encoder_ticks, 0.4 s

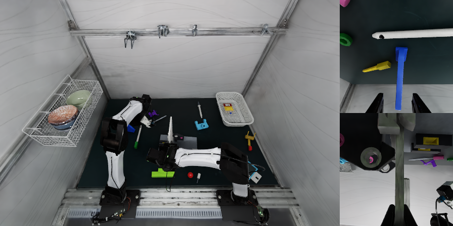R joints 74 111 78 -39 58 -113, 254 42 135, 87 -9 -49, 9 100 -3, 8. L joints -15 119 100 -69 -28 88, 417 283 112, 15 46 -88, -98 21 -6, 39. Camera -134 37 862, 65 1 -76, 0 -100 -1
2888,3312,2941,1599,2712,764,8,1881,3403,3190,1260,1729,3047,39

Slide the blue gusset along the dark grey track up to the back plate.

2885,3315,2934,1617,2719,770,0,1882,3424,3200,1234,1708,3054,38
